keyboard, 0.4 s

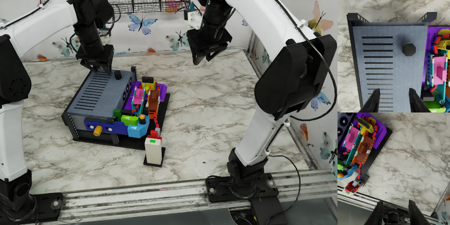R 91 393 583, -11 97 23, 90 0 43, 39. L -226 486 660, 2 98 22, 99 2 -16, 44. Camera 685, -1 72 69, 100 1 0

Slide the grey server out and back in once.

L> a8 r6 s8 x1
